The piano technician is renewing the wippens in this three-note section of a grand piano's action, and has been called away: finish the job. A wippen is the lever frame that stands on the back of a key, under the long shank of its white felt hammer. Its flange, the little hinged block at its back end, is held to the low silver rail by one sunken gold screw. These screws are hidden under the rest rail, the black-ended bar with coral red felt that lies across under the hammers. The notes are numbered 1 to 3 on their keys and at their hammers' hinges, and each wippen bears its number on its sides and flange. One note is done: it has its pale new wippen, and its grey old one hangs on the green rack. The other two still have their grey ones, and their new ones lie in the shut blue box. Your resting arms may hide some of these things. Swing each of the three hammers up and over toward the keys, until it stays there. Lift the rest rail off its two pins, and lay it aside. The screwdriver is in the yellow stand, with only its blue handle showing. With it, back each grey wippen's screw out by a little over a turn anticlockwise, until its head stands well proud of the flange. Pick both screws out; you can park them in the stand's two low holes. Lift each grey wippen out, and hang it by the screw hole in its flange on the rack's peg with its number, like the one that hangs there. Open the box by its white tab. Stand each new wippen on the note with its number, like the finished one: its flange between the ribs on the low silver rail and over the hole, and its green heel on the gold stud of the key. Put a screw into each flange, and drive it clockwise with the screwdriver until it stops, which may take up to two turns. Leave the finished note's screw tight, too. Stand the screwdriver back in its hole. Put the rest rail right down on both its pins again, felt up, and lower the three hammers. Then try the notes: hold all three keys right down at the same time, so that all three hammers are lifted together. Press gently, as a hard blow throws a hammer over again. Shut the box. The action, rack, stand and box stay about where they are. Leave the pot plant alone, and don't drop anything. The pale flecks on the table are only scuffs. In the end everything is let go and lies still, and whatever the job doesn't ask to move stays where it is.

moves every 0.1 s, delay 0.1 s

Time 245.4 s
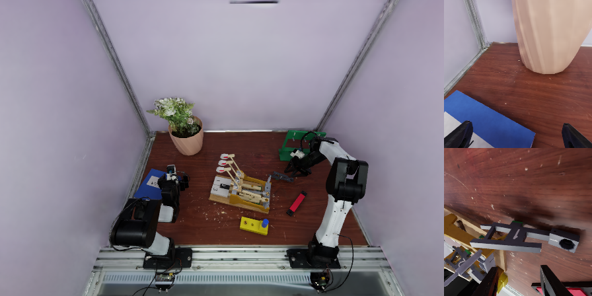C550 R586704375443582494580554476042 L437698373482528594598508516087

R502492506475550492495
R502492507476551492500
R502492507476553492500
R502492506477553493500
R502491507478552493500
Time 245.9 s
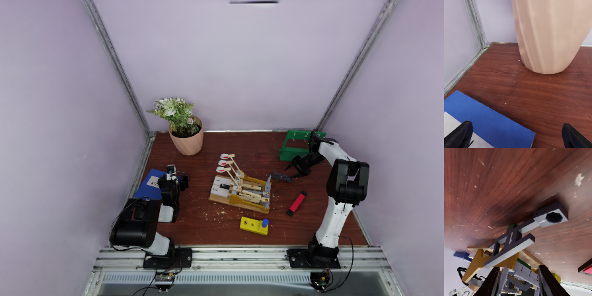C550 R586704375447585498550529419038 L437698373482528594598508516087

R502491506477553494500
R501492504476555494500
R501492503483541495500
R502492504491526496500
R503492506498513496500
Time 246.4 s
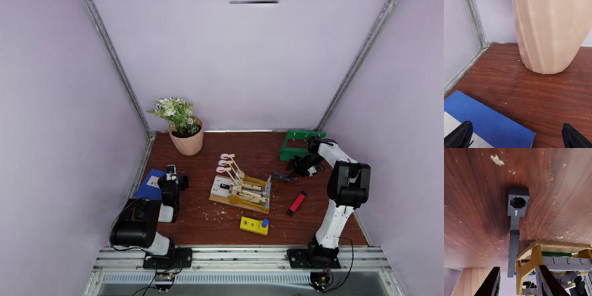C550 R585703374451587500497499400038 L437698373482528594598508516087

R503493506502507496500
R503493505503503496500
R502492505504502496500
R502492504504500497500
R501495503503500498500
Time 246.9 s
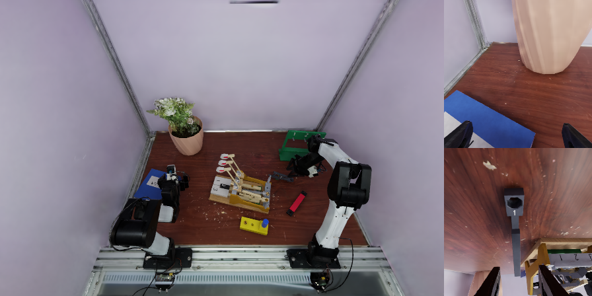C550 R586702375453588503488497401038 L437698373482528594598508516087

R501498502
hold
hold
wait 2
R496507504502499500500
R493513508505499500500
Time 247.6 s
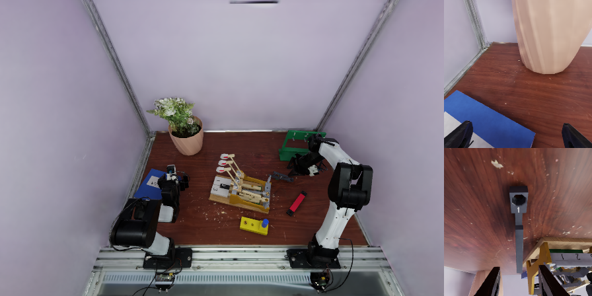C550 R586701376454589505488499401038 L437698373482528594598508516087

R490518506504500500500
R490519504
R491517504
R492516505
R492516502500501501500
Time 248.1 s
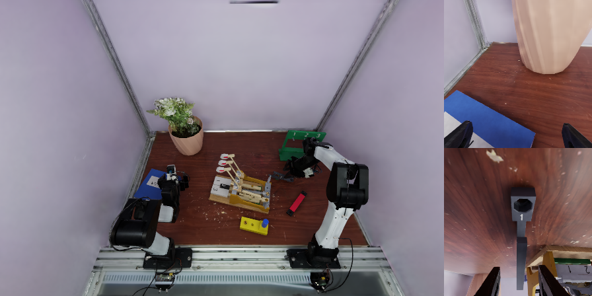C550 R582708376454589507489502401038 L437698373482528594598508516087

R492517500498501501500
R495514499
R497512498
R499511498
R499510498
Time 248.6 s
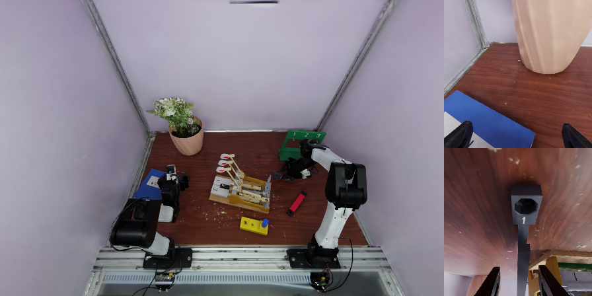C550 R580710377454589508489503401038 L437698373482528594598508516087

R499510497
R499510497497500501500
R499510497
R499508498
R499504499
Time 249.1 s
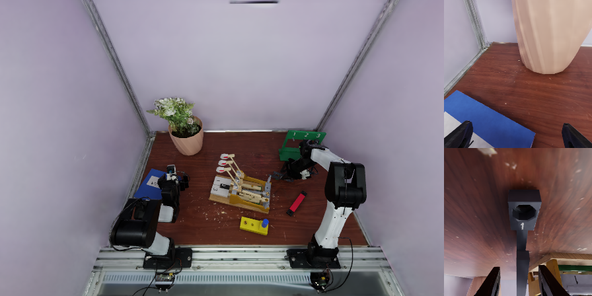C550 R580712376454589507488501401038 L437698373482528594598508516087

hold
hold
hold
R500499500500500500463
R500499500500500500463
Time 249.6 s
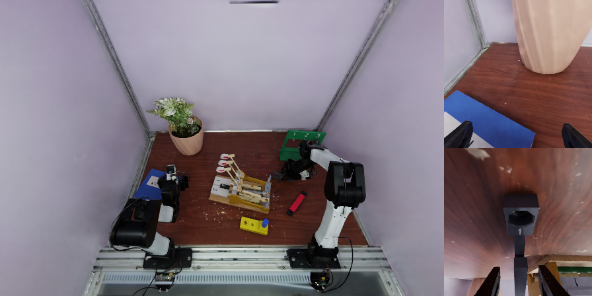C550 R580713376454589506488500401027 L437698373482528594598508516087

R500499500500500500485
R500499500500500500492
R500499500500500500492
R500499500500500500492
R503488504505497497492
R506476507509494493492
R510472518522486486492
R514468529534478480492
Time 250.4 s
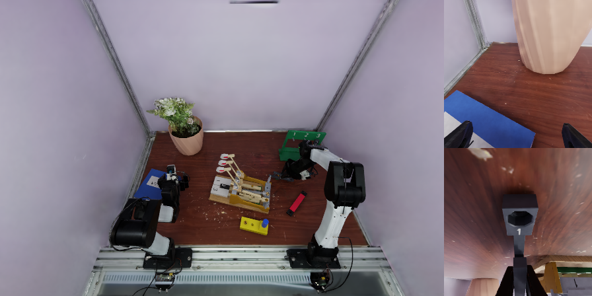C550 R580712376455589506491502400010 L437698373482528594598508516087

R516467534543471475492
R517471533545468471492
R517475531544467468492
R517473534545467466492
R518468537546468463492
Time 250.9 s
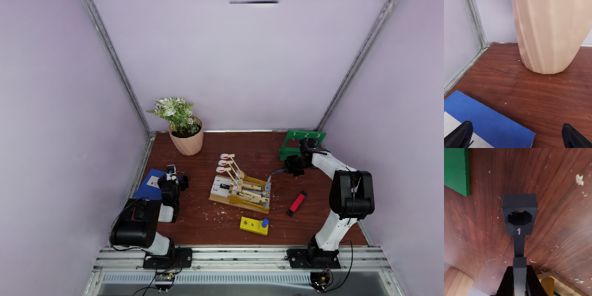C550 R583706382472591531529539413010 L437698373482528594598508516087

R519463540547470460492
R518459541548472457492
R518455541548474456492
R517454538546477455492
R517451537544479456492
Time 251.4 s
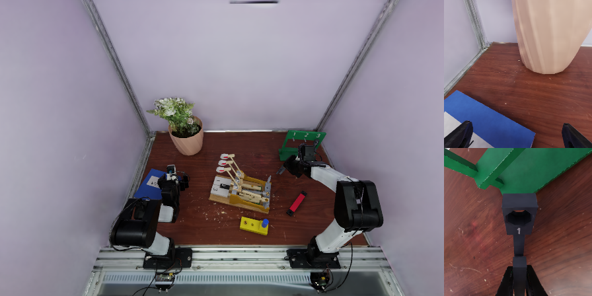C550 R587704389489578561575547453010 L437698373482528594598508516087

R516450534542483457492
R515449532540486459492
R512460525533487462492
R509472518526488464492
R507478514519492474492
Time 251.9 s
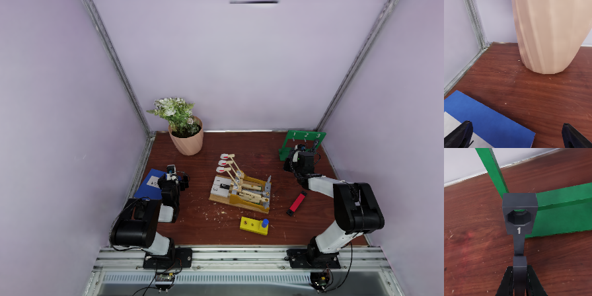C550 R591700394501556583597518486010 L437698373482528594598508516087

R506481511514496483492
R505477511512499490492
R504476510511501494492
R504479509509501496492
R503481508509501497492
